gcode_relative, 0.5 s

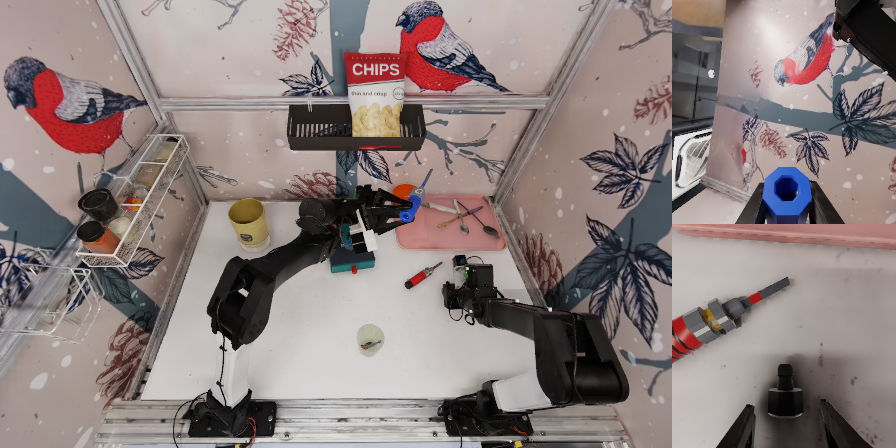R 333 -299 24, 62 3 -78, 7 -100 2, 43. L 300 -88 419, -30 -91 31, -19 -26 -95, 26. Camera -131 57 885, 65 0 -76, 0 -100 0

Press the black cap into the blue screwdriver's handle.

T1 G91 G1 X-0.3 Y-0.4 Z-9.2 A0.1 B0.1 C0.0 S43.8
T2 G91 G1 X0.0 Y0.0 Z0.0 A0.0 B0.0 C0.0 S0.0
